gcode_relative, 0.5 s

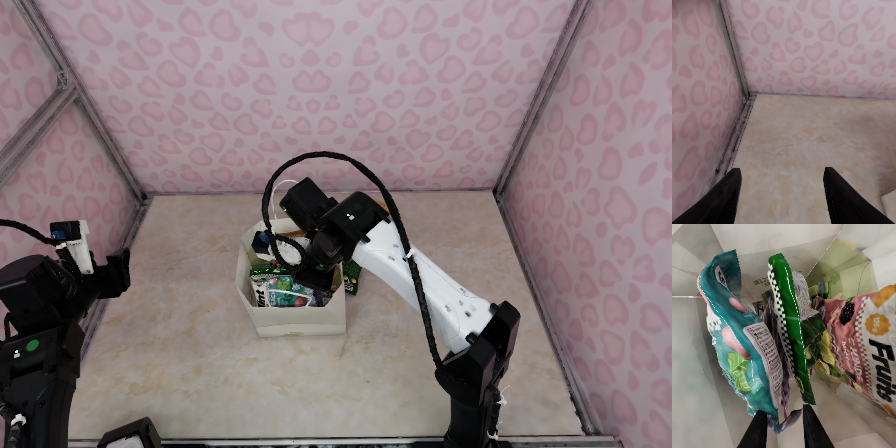R 278 0 261, 21 35 -91, 97 -20 15, 25. L 299 372 302, 93 8 -35, 9 -100 0, 64. Camera -116 -66 880, 64 1 -77, -1 -100 -1

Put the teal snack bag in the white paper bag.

T1 G91 G1 X0.5 Y0.2 Z-0.1 A0.2 B0.1 C0.0 S25.8
T2 G91 G1 X0.0 Y0.0 Z0.0 A0.0 B0.0 C0.0 S63.9
